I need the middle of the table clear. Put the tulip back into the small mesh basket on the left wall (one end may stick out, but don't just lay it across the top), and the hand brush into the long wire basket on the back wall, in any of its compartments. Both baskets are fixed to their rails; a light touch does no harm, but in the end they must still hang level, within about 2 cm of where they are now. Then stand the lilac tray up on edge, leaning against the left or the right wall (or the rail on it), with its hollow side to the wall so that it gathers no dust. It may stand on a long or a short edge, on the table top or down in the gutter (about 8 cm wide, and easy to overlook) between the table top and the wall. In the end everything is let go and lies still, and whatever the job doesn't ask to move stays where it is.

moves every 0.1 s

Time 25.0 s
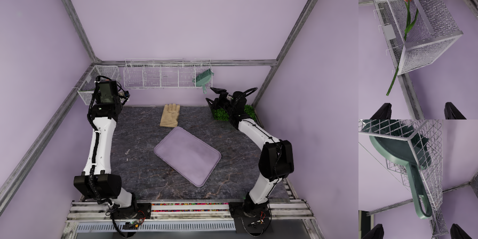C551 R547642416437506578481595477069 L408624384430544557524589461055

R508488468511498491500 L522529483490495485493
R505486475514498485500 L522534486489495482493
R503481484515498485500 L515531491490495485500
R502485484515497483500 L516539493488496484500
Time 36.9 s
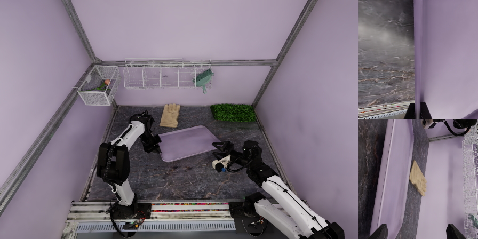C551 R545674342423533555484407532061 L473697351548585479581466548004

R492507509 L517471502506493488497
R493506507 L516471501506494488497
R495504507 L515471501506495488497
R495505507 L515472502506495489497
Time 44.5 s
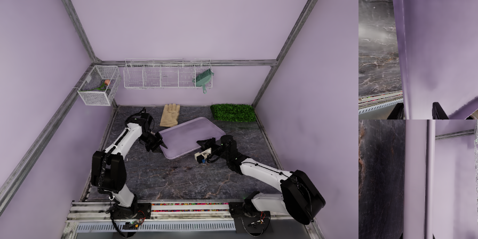C551 R527684356425534556482407532014 L480688350563577487569452554029

L492507500500500506500
L490509500500500508500
L490509500500500508500
L490509500500500508500
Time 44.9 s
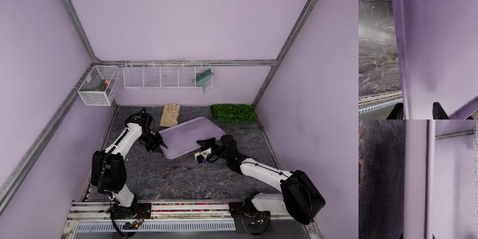C551 R527684356425534556482407532014 L480688350563577488569452554030

L491508500500500507500
L485494501499500505500
L479479502499500503500
L479473502
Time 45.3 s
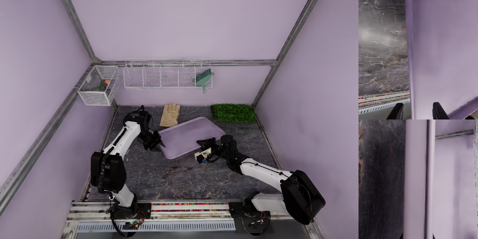C551 R527684356425534556482407532014 L477685351560580489571454554030

L473474500499501502500
L470479494497503502500
L475487492496503502500
R510489498496505502490 L479494493500505506500
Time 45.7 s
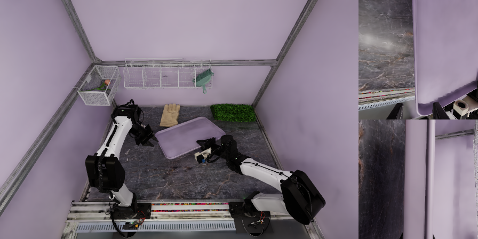C551 R527684356425534556482407532014 L468675353558581494571453553030

R520478496492511504490 L483500492505507509500
R522476495492512505490 L486502494506507509500
R526472495490515506490 L483499496511507511508
R530476497487517505490 L480498496514507512508
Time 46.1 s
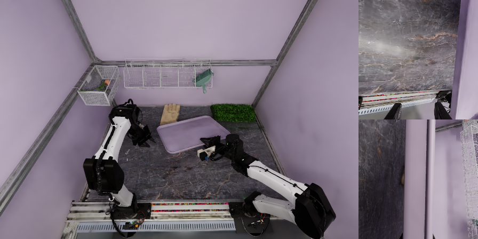C551 R531672355428531562492407537014 L463674352550587496578457545035

R529488497485516503490 L482500497512506511505
R531488496484517503490 L480502498513506512500
R533487495483518503490 L478504500513506513500
R529492495484516502490 L480506501512506511500
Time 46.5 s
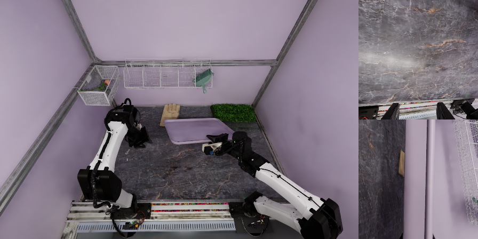C551 R539663354435534569504412547014 L458672350540592505585461535038

R532487495485517503490 L478504502513506512508
R533485494484518504490 L477504503515507513508
R530490495485516503490 L480504503513506511500
R532487494485517504490 L478503503515506512500
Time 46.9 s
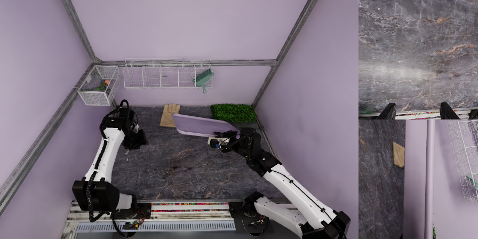C551 R546654353444537574517418554014 L453671349530594515591467526045

R535487493483519505490 L476502504516507514500
R530494493485516503490 L480503505513506512500
R534493493484517504490 L478501506515507513508
R538494493483519505490 L476502507517507514507
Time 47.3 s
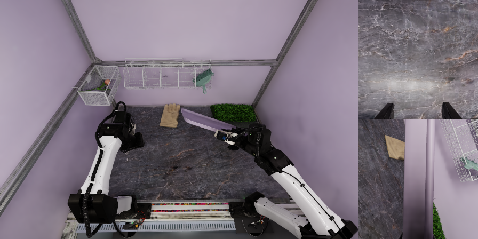C551 R554646353453542578531425559014 L448670348522594526595474516051

R531500494485515503490 L480503506514506512500
R533500495484516504490 L479500506516507513500
R536504495482517505490 L477499509518508514500
R542505496479520506490 L472501507519508517508
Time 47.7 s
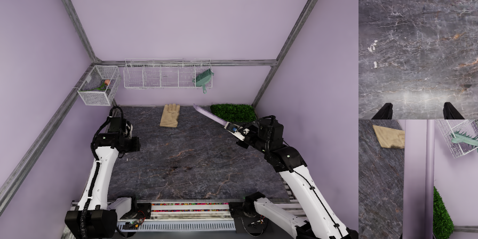C551 R563640353462546580543432559014 L443670347514592537598482509052

R541506495479521508490 L471498508521509518508
R538511494478520509490 L479496511517507514505
R537517494477519510490 L487497512511505509500
R538521495477519510490 L494498514506504505500
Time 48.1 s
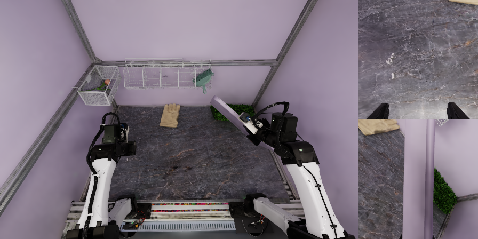C551 R579636355480555581565446553014 L437668346505586550600494501060

R539523495477518510490 L496501512504502503500
R538524494477518511490 L496503510503501502500
R538525494478518512490 L496503509502501502500
R537526494478517512490 L497503507
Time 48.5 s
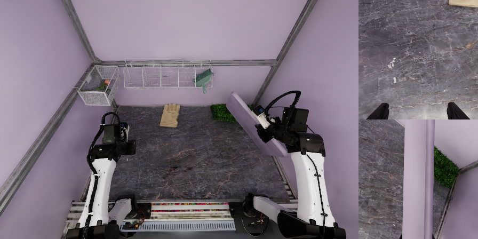C551 R593638357491565576579458545014 L437668348504585552600495499060

R536526494478517513490 L498502505
R535526494479517514490 L500501502
R534526494479517514490
R533526493479518515490
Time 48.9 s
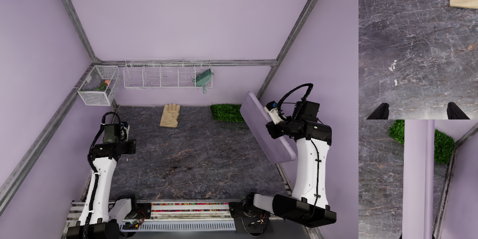C551 R610641359502575566592472529014 L436668349504585553600497499060

R533526492478518516490
R533526491478518516490
R533527490478519517490
R530530488480515516490
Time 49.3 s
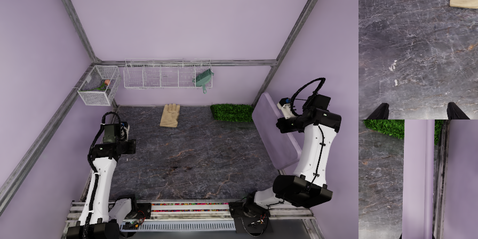C551 R626644362507583555598484512014 L436668349504585553600497499060

R525531485483510515490
R519530483485506513490
R511527485488502512490
R504523487490499511490
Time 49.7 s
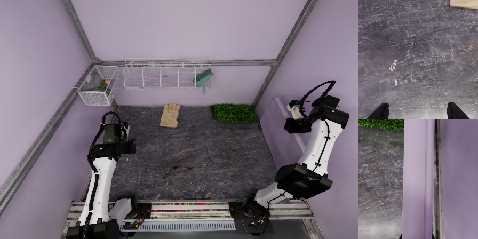C551 R637648361508587548599489502014 L436668349504585553600497499060

R500522489492497511490
R498521489492496511490
R497520489493496511490
R496520489493496510490
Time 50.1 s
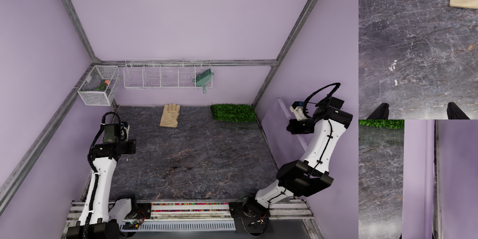C551 R641650361507587548600491502014 L436668349504585552600497499060

R495519489493496510490
R495519490493496510490
R495520491493497511490
R492519491493497511490
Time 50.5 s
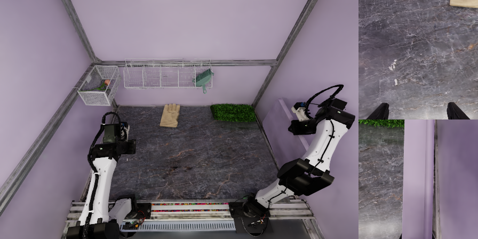C551 R643651361506588548600492503014 L436669349504585552600497499060

R489517490493497510490
R487515490493497510490
R487514490493497510490
R487514490493497510490
